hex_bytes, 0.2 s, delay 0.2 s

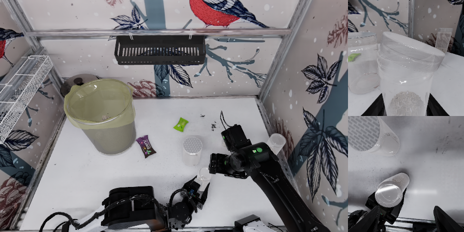R 167 699 332, -19 94 29, 97 21 -7, 76. L 110 815 331, 56 1 83, 83 -1 -56, 54. Camera 873, 0 76 65, 100 1 0

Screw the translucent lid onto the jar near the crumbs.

7F97F381E80C8047F3314800800800800800800922
